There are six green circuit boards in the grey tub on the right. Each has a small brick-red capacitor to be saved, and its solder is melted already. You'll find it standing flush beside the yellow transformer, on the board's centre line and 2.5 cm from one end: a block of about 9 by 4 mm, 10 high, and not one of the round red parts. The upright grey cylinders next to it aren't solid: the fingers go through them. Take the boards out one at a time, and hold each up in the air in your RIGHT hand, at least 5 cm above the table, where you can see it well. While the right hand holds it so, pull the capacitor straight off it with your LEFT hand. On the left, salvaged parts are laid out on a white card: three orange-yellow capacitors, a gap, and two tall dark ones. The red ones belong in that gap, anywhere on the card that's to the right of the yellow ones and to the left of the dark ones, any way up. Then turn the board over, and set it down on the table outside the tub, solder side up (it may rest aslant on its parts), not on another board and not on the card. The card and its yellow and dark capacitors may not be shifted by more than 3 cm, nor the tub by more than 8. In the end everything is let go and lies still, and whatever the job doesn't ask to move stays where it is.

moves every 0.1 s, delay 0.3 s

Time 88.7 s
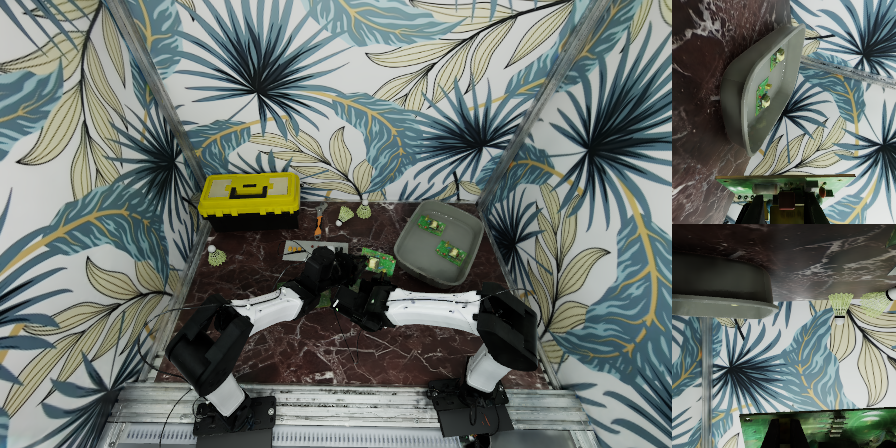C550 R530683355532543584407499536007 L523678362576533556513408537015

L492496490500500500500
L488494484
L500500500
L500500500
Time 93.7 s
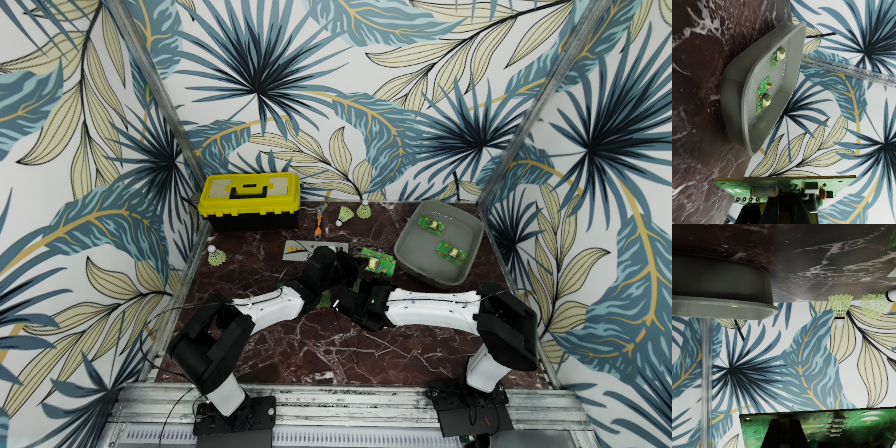C550 R530683355532544584407499536007 L523678362576533556513408537007

L488491486
L491495490
L493498493
L494501494
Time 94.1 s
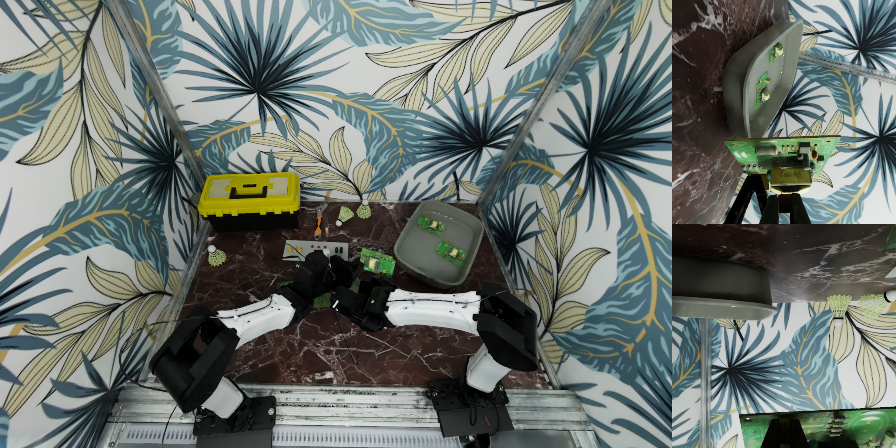C550 R530683355531544584406499535007 L519675357576532556512407536007

L495501495
L495500495
L495499495
L496498496
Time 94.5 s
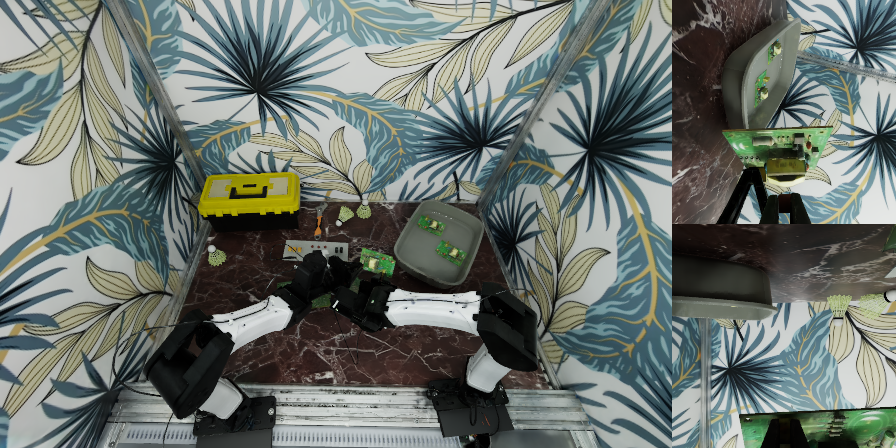C550 R530683355531544584406499535007 L518675356576532556512407536007

L498497498
L499499500
hold
hold
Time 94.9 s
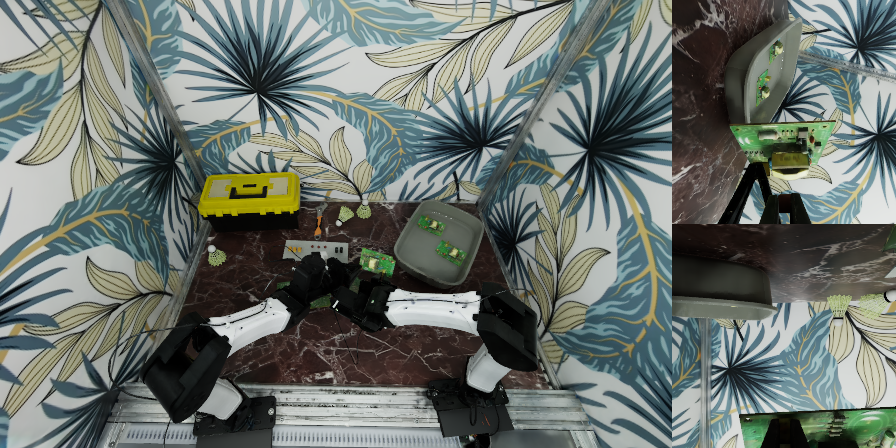C550 R530683355531544584406499535007 L517674355577532556512407536007

hold
hold
hold
R501498500 L493514500499503507494
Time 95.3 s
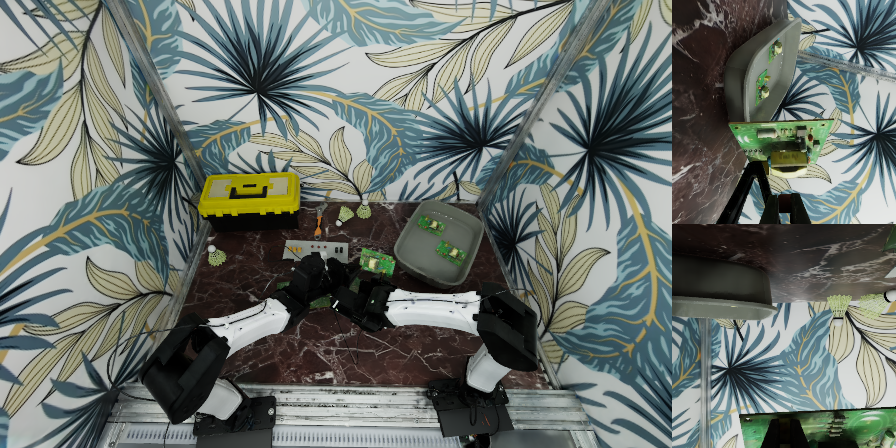C550 R530683355531544584406499535007 L517674355577532556512407536007

R503497501500500499493 L486527500498506515494
R507494501 L470539511496506524494
R510491501 L460544522496506530494
R514490501 L455545536496505535494
R516493500498499498493 L455550543495505539494
R513499499496498501493 L459556544492505543494
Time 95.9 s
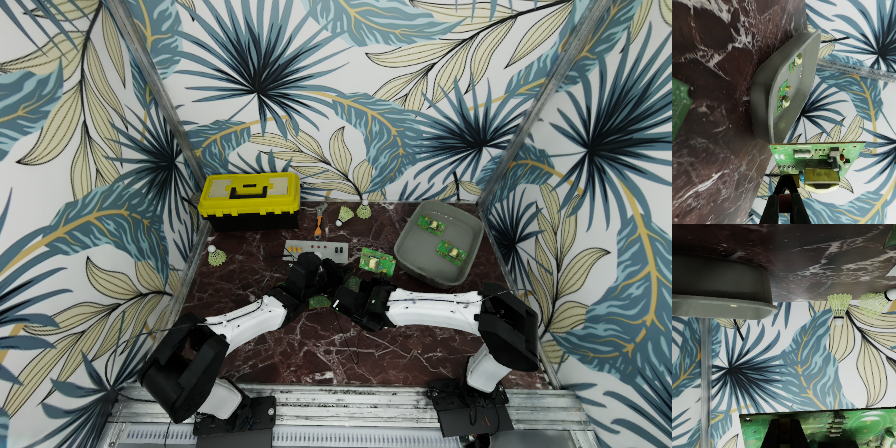C550 R530682355531544584407499536007 L510681358572543555525411537007

R508503499494498504493 L460559543491505545494
R499507500490496511493 L463557543492505544494
R491511500488496516493 L463555543492505542494
R483512501486494522493 L468550540493504536494
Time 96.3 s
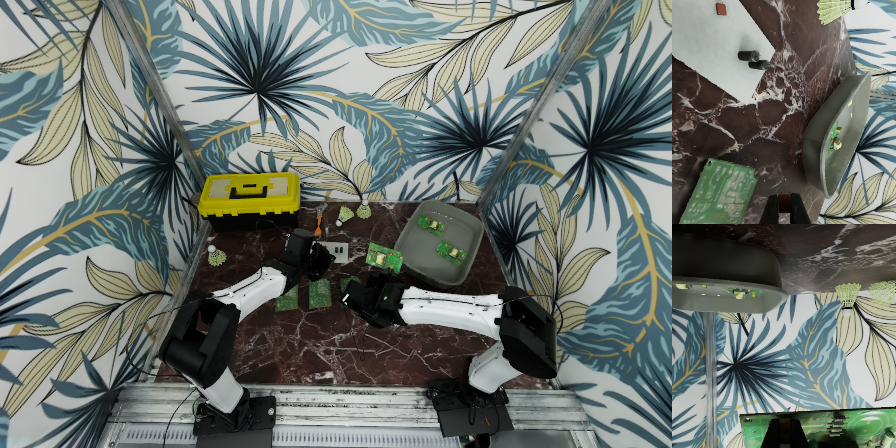C550 R535678356531544584407497536007 L497693374553566553554426539007

R477513501484493527493 L473546538495503531494
R470509503484491533493 L481539527496502523494
R465504504484490538493 L487534520497501516494
R458498506487487543493 L490526509496500510494
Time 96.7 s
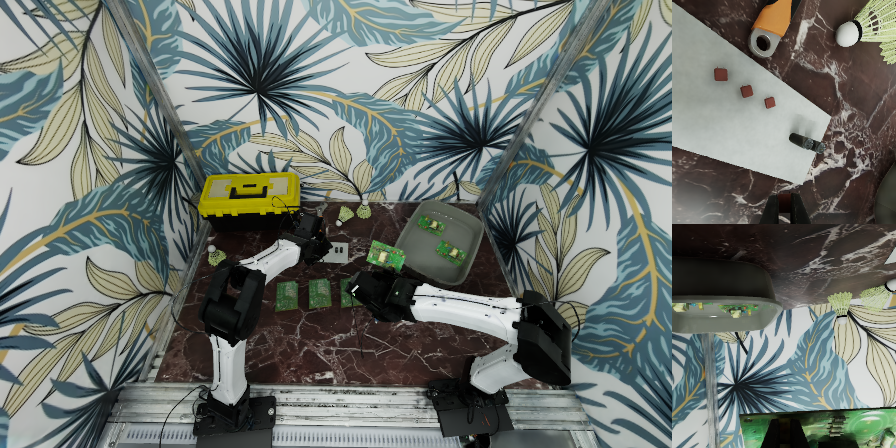C550 R535677357523555580408486536007 L489706391527583549578451539007

R454494506489484547493 L492520503496500507494
R452488507492480550493 L493515501497500505494
R450483507496477552493 L495512501497500504494
R450476507502473553493 L495511501497500503514
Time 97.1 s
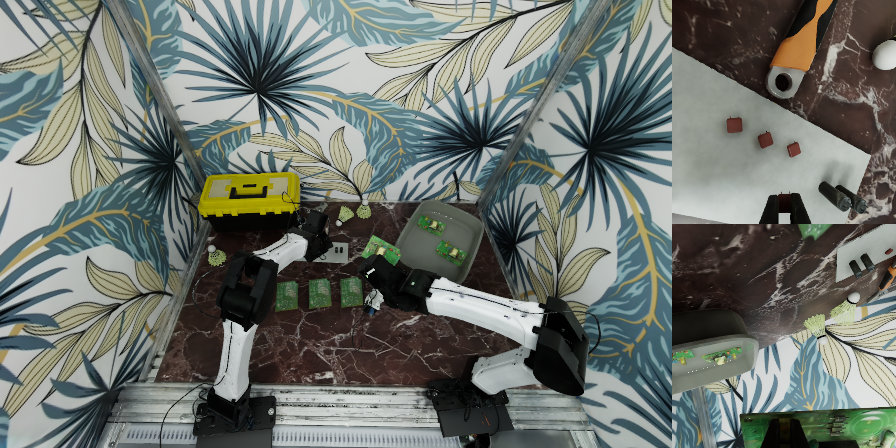C550 R531676359499568573415460536007 L486714397516586548584463539007

R450468506507470554493 L496511501497500503512
R454463503513466551493 L495511498496500503510
R456456500518463549493 L494511495495500503500
R461459496522461544493 L497501480488497498500
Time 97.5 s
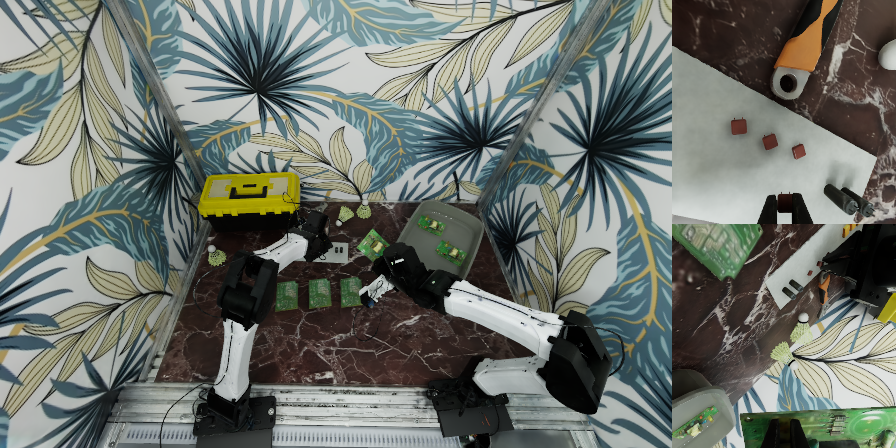C550 R526675363461563567436429529007 L486715397515587548585464539013

R465465492523460538493 L500491468482495494500
R469476489522461530493 L510465460476490483540
R473480487522462525493 L519438457473486474540
R477481487521464521493 L529413462473482464540
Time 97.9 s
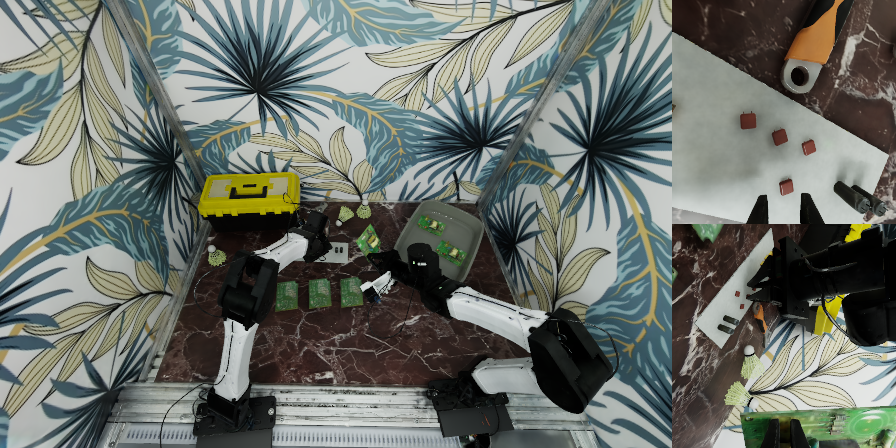C550 R522673366427535558464407511007 L485716394514589543585467541018

R481485488520467517493 L536403464472479458534
R483482490519471513493 L538412464469478455524
R485480493518475511493 L539423464465479454508
R489483493514481508493 L536434465465481456500
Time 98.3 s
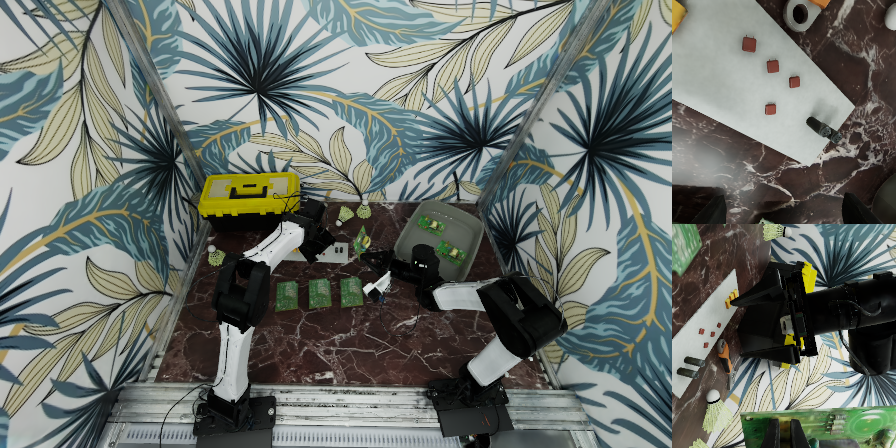C550 R517677368409515539482402495007 L491700386531591527570459558075

R492490493510486506493 L533436469467483459500
R495494490507489504493 L525444470473487466500
R496495490505491503493 L519454472479491473500
R497494491504492503493 L512470478485495482500
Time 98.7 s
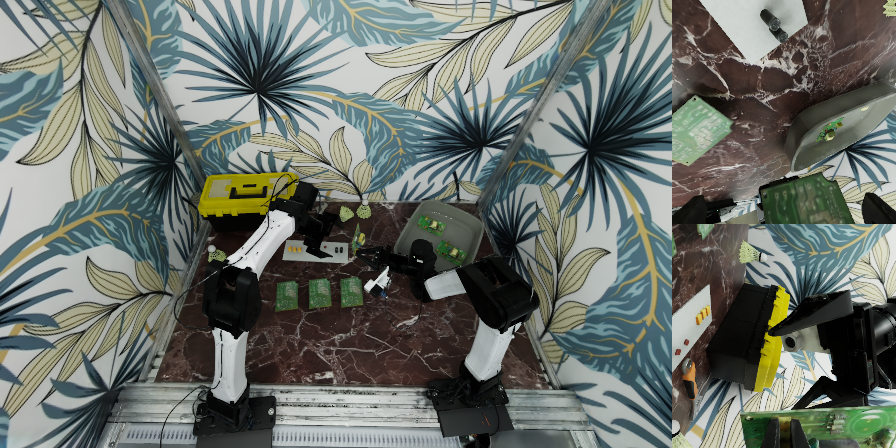C550 R515675369403503525492402481007 L502679379562577514537456582090

R497495492504493503493 L508481485491497488500
R497495492504493503493 L505487491494499492500
R497496492503494502493 L504489492496500494500
R498497493503495502493 L503488494498501495500
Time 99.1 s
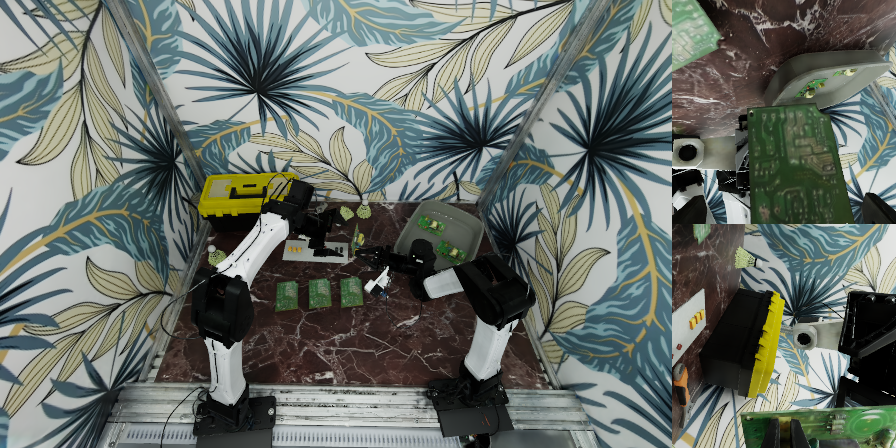C550 R514675369402502522494402479007 L507668373577564508519466592090

R499497495502496501493 L503489494499501496500
R499498497 L503489494499501496500
L502490495499501497500
L501492496
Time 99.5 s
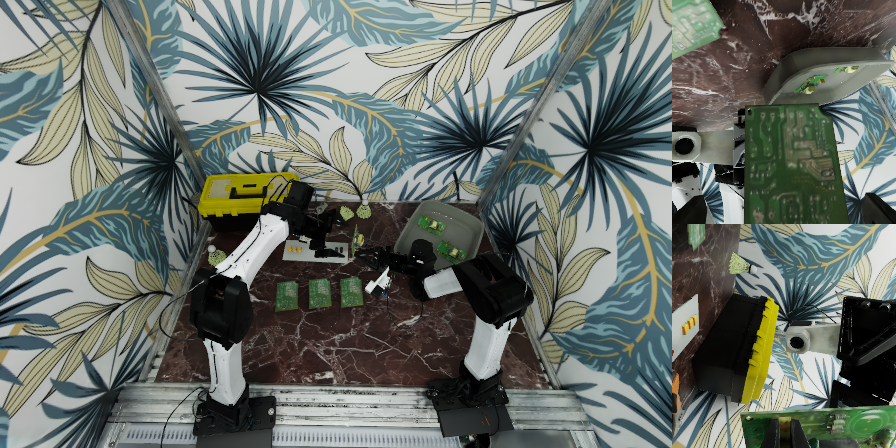C550 R514674368402500518496403477007 L507667372578562507517468593090

L501497497
hold
hold
hold
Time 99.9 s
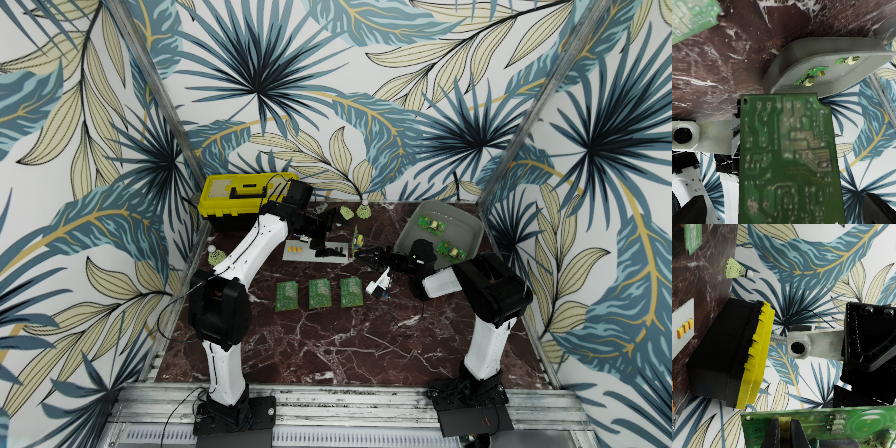C550 R514674367401499516497403476007 L508665371580560506517468593090

L504502501
L509503504499500500500
L516507505498501500500
L522511507497503500500
L524517507497504500500
L521523506495503501500
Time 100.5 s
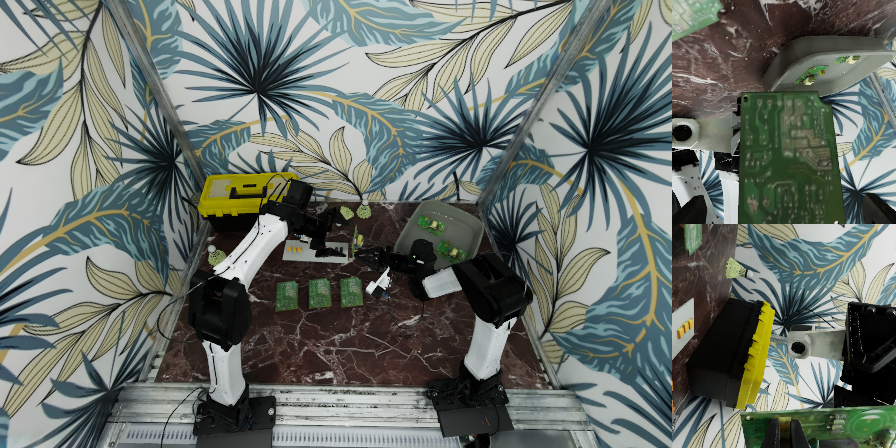C550 R514674367401499516497403476007 L508664371580559506516469594090

L512522505495501502500
L507515506497501501500
L505511506
L504512505
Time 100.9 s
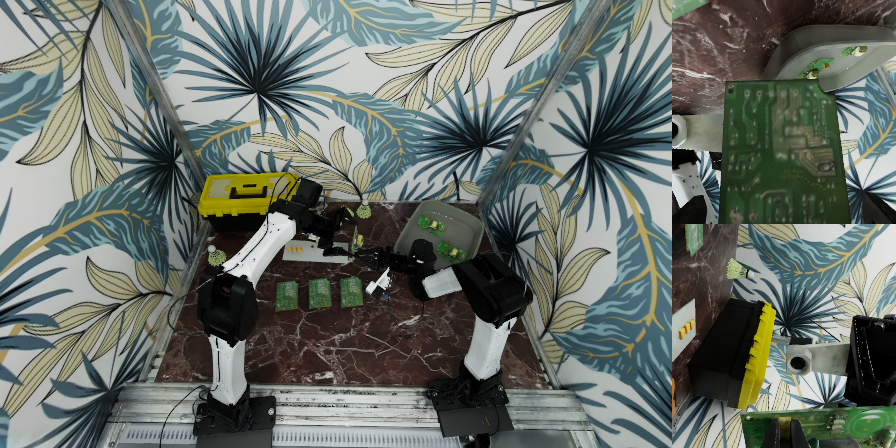C550 R514674367401499516497403476007 L514665371581559503519470593090

L504515505
L504515504498500502500
L503514503
L502508502
